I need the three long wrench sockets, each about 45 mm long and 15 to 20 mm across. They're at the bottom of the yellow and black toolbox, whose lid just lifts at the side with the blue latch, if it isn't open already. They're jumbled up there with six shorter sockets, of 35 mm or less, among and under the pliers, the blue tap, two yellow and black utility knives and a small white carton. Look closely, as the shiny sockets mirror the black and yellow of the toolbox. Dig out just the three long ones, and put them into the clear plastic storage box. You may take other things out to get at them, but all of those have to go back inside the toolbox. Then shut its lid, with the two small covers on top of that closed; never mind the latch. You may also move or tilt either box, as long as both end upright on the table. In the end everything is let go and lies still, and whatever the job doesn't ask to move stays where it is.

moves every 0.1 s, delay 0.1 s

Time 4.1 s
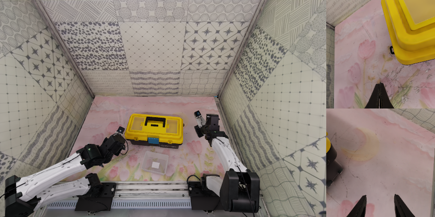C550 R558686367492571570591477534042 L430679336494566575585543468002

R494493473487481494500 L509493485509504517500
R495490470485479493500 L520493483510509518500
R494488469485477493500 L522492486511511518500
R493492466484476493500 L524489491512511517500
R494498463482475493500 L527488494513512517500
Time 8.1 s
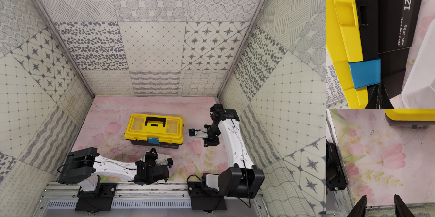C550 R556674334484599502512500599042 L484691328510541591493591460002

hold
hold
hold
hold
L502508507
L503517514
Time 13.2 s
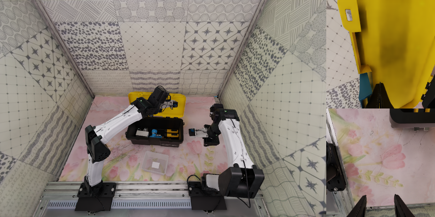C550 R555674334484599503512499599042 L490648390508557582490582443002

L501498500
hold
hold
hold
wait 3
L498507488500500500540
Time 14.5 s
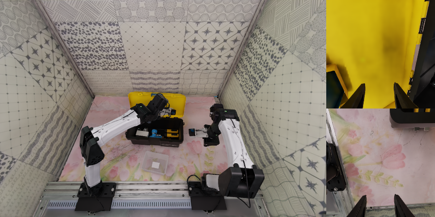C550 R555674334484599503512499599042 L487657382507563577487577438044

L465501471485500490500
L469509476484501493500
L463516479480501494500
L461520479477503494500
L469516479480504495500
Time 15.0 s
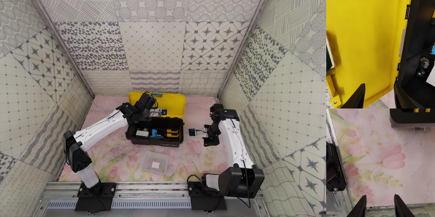C550 R555674334484599503512499599042 L475657377513573567494568427044

R495499509500500502500 L467514477479505494500
R489499518501500505500 L468515474478507493500
R489499518501500506500 L474513474481507494500
R486495524503500508500 L469514474480507494500
R484492527504501509500 L469515472478509494500
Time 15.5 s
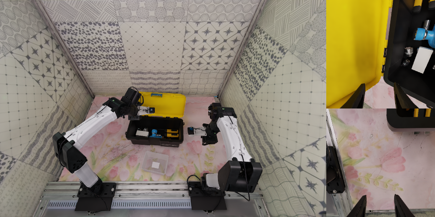C550 R553676337480598500511503599042 L460662376520585550499551414044

R485492525504501507500 L476513472481509495500
R483493526504501508500 L470513473480509495500
R483493526504501509500 L470513472478510494500
R485493524504501508500 L475512472480510494500
R484494525504501508500 L471512475479509494500
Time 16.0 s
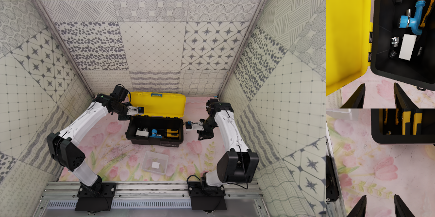C550 R549675345472596501511502599042 L447666374527591530498532405044

R483493524504500508500 L476513476479510493500
R484493525504500509500 L478513477479510493500
R488493519504501507500 L486510478484508494500
R489493516503501506500 L491507476486508494500
R490493515503501505500 L493504477487508494500
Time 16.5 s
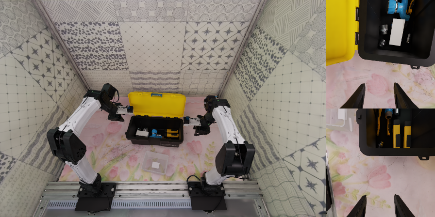C550 R545675351464593502511502599042 L434670373532594512495515401044

R490493516503500505500 L492504479487507494500
R491494514503500505500 L491505481487505495500
R492494513503500504500 L494504480488505495500
R492494512503500504500 L497503480489505495500
R492494512503500503500 L497501481490504495500
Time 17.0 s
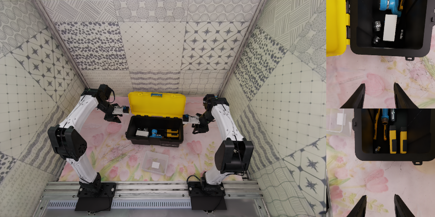C550 R543675355461592502510502599042 L429672372536593503491507401044

R493494511503501503500 L497502482490503495500
R493493511503501503500 L497502482490503495500
R494494510503501503500 L499501482490503495500
R495494509503501503500 L502500483491503496500
R495495508502500502500 L505498483493503496500
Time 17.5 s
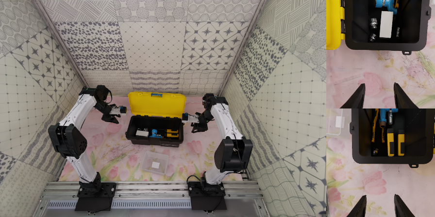C550 R542675356459591503511502599042 L426673371538593499490503401044

R496495507 L506498483493502496500
R496495507 L506498483493502497500
R496494506 L505499484493501497500
R497495504 L504499486494501497500
R498497503 L504499490496501498500
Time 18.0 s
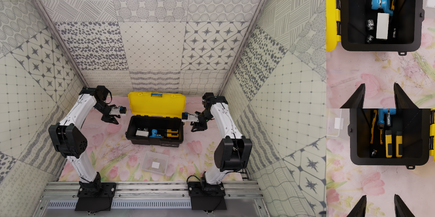C550 R541674357459591504510500599042 L427673369539592495489500401044

L503500493
L501500496
L500500498
hold
hold
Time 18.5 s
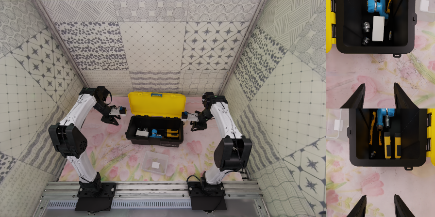C550 R540674358458591504511500599042 L427673367541591492488497401044

hold
R488506502501501498512
R476511504502501495512
R466517507502501492507
R466520508502503489500
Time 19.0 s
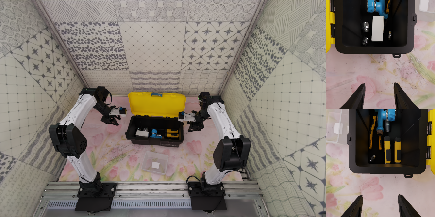C550 R534675358458591504508499600053 L427673367541591492488497401044

R470521512503505487500
R471524513503507486500
R471526512503507486500
R471525512504507485500
R484519511504507488500
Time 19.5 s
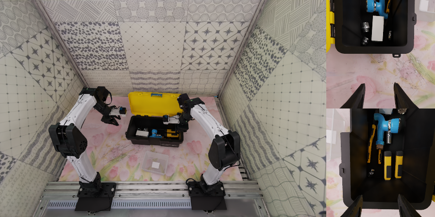C550 R517681360469595505507497600053 L427673367541591492488497401044

R486521513504506489500
R484523515505504489500
R478528516504502488500
R483521513504501491500
R481516516505502495500
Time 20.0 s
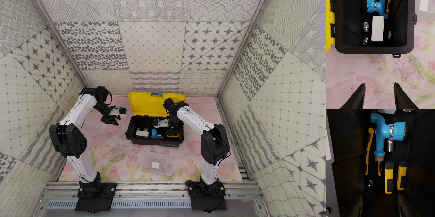C550 R506691360481598504507497600053 L427673367541591492488497401044

R478512518505503499500
R470515521505503501500
R477513516504502500500
R473509513503503503500
R468503513504504507500
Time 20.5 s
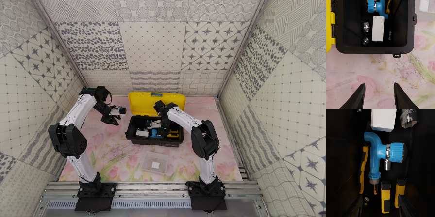C550 R495698364482598504508497600053 L427673367541591492488497401044

R458501515504505511500
R467502511503504509500
R465501509502504510500
R463499509502504512500
R458498509502504513500
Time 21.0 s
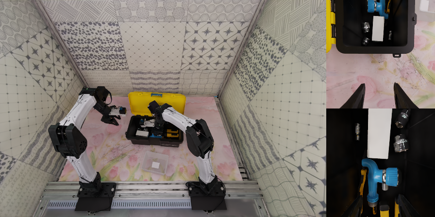C550 R484698366473596506512497599053 L427673367541591492488497401044

R463498508502503512500
R468501507501503511500
R474503507501503509500
R476504507501503509500
R478504507502502508500
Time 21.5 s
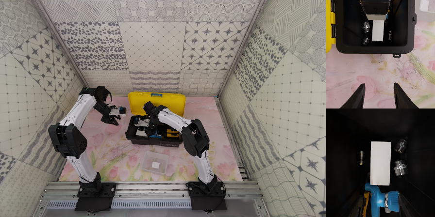C550 R471700366461592506515500599053 L427673367541591492488497401044

R481503506502502507500
R484503506502502506500
R486505505502502505500
R487505505501501504500
R488506504501501504500
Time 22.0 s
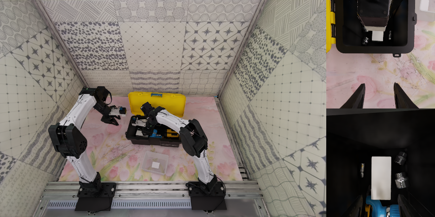C550 R466700367456589507516500599053 L427673367541591492488497401044

R490507504501501503500
R492504505502501503500
R494502505502501502500
R496503505
R497503505
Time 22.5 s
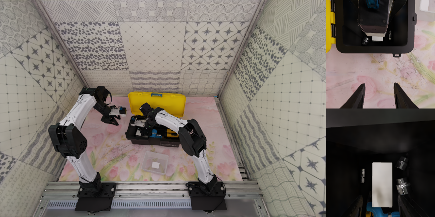C550 R464701366454588507517501599053 L427673367541591492488497401044

R497503504
R497502504
R498502504
R499502503
R500503502
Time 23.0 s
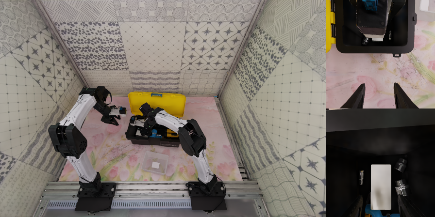C550 R463701367453588508517501599053 L427673367541591492488497401044

R501503501
R502502500
R502502500
R502501500
R502501500
R502501499
R502501500
R502501500
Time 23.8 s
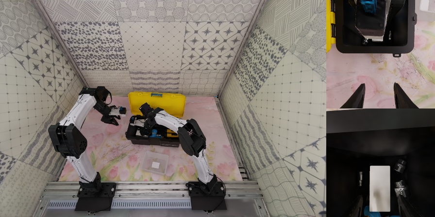C550 R463701368452588508517500599053 L427673367541591492488497401044

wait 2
R501508500
R501514499
R501518499
R499512502
R497510503
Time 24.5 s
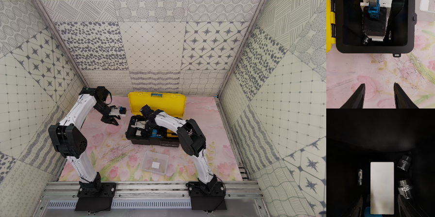C550 R464706366454589507517501598053 L427673367541591492488497401044

R496508504
R497509503
R498510503
R498510502
R498510502
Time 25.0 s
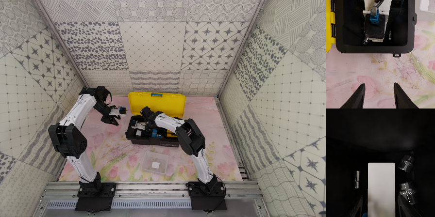C550 R464709367454588507517501598053 L427673367541591492488497401044

R498508502
R498504503
R498502502
R498501502
R498501502
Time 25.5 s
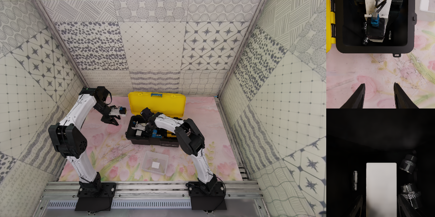C550 R463711367453588508517500598053 L427673367541591492488497401044

R499501501
hold
hold
R500500501500500501495
R500500500500500500495
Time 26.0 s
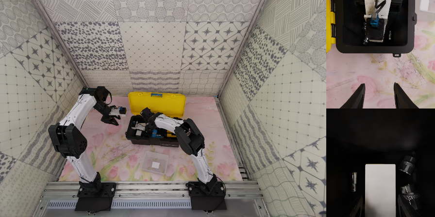C550 R463711367453588508517500598052 L427673367541591492488497401044

R500500500500500500492
R500500500500500500492
R500500500500500500492
R500500500500500500492
R500500500500500500492
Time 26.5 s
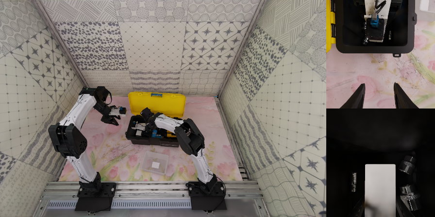C550 R463711367453588508517500598039 L427673367541591492488497401044

R500500500500500500492
R500500500500500500495
R500500500500500500495
R500500500500500500506
hold
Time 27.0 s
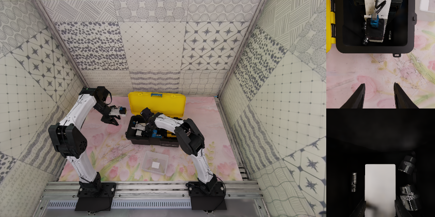C550 R463711367453588508517500598037 L427673367541591492488497401044

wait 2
R501486500 L500501500500500500494
R502471500 L500501500500500500494
R512460499
R520451498501499501500
R526444496502498502500
R522450499503498503500
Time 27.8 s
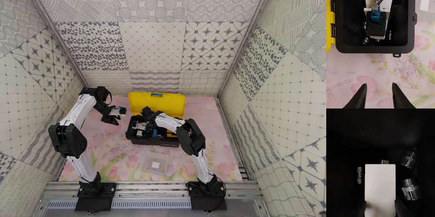C550 R467705366456589506518502598037 L427673367541591492488497401039

R527456496503498503500
R531464491501497503500
R539466487500496502500
R532469490501497503500
R531468491502497504500 L508501499499500503500
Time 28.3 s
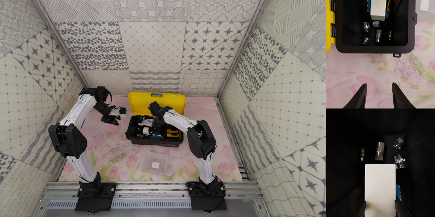C550 R479696365456589507518501598037 L427673367541591492488497401039

R533470489502497504500 L515503498499500505500
R539470488501497504500 L521504498498499507500
R532472491501497504500 L518504499499498506500
R531471491502497504500 L520506500499496509500
R532473490501496504500 L525509501499495511500
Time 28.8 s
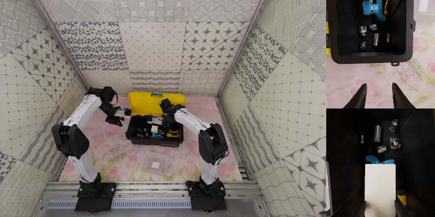C550 R492690365455589509520500598037 L433674366535593491486496401039

R539472488500496504500 L533512500498496513500
R532474490501496504500 L526511502498496510500
R532475489501496503500 L523517507499494510500
R533477487500495503500 L524522509500494510500
R539477487500496503500 L529525510500495511500
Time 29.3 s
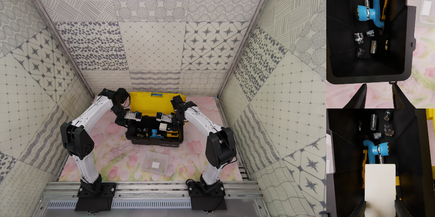C550 R506685365455589510520499598037 L445677364524597490487493401039

R532478489500496503500 L527522508500496509500
R531478488500496503500 L523526510502496506500
R531478487500495504500 L519529512503496504500
R534475488501496504500 L520534511504497503500
R530474491502496504500 L518533509502498503500
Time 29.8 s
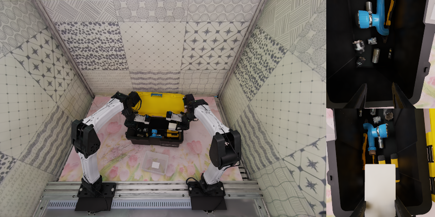C550 R521683364456589508520502598037 L455684365516598491488493401039

R515475491503495504500 L516534508502498503500
R502478491503495505500 L512531508502498502500
R496481491503496505500 L508530507502498501500
R495481492503497505500 L507527506
R496481493503497504500 L507524506
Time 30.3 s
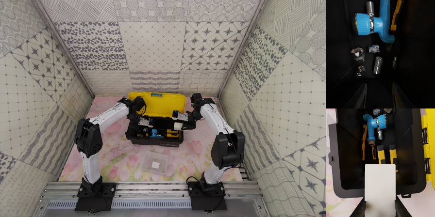C550 R528681364455589507519502598037 L459695365515599494489495401039

R496482493503498504500 L507520506
R497484494502498503500 L507520505
R498489497502499503500 L506520504
R499495499 L505521502
L504520502
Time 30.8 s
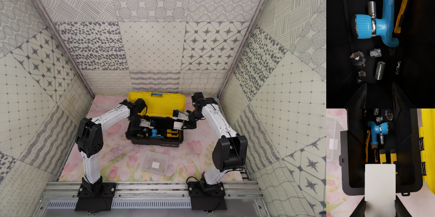C550 R527676362452587508517500599037 L460698366516599495489497401039

L504517502
R501502501 L503514502
R501502501 L503513501
L502512500
L502512500
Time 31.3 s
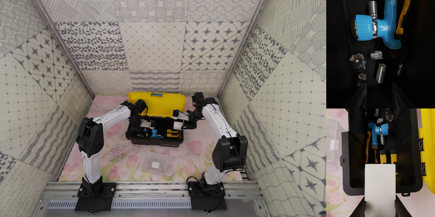C550 R527676362451587508517500599037 L461700366516599496489497401039

L501512500
L501510500
L500506500
hold
hold
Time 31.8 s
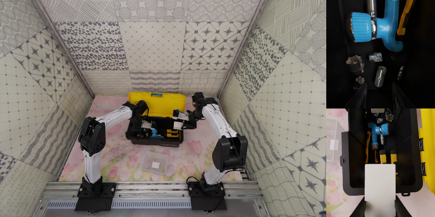C550 R527676362451587508517500599037 L461703366514599494490496401039

hold
hold
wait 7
L496509500503503503500
L492518499505506506500
L493516500505506506500
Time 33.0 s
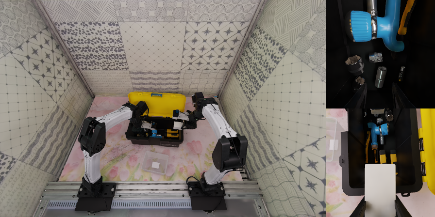C550 R527676362451587509517500599037 L460705366512599494489496401039

L495513503506506504500
L498509508507505502500
L497511506506505502500
L498507505505504502500
L500505506504503501500
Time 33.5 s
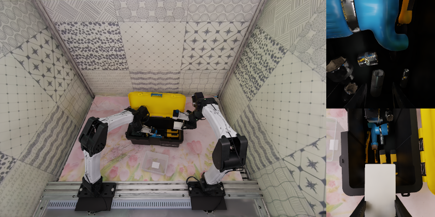C550 R527676362451587509517500599037 L458712365506600498484499401039

L501505505503502500500
L501507504502502500500
L500509502
L500510502
L500510502
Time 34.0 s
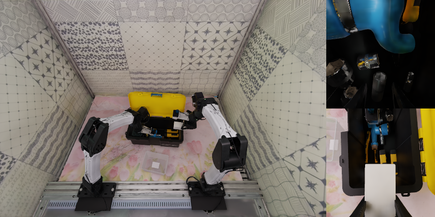C550 R527676362451587509517500599037 L458714365506600500484500401039

L500507502
L500504502
L500503501
L499502501
L499502500
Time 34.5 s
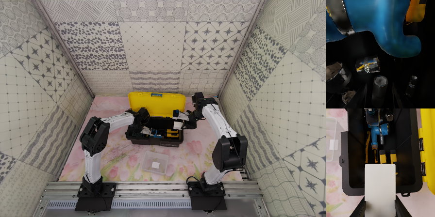C550 R527676362451587509517500599037 L458716366506600500484501401039

L499502500
L499502500
hold
hold
hold
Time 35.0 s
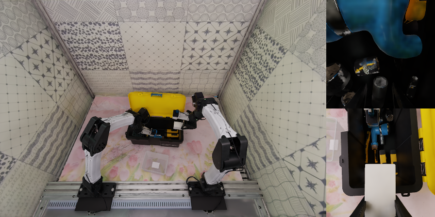C550 R527676362451587509517500599037 L458716366505600500482501402039

hold
L500500500500500500494
L500500500500500500494
L500500500500500500488
L500500500500500500488
L500500500500500500488
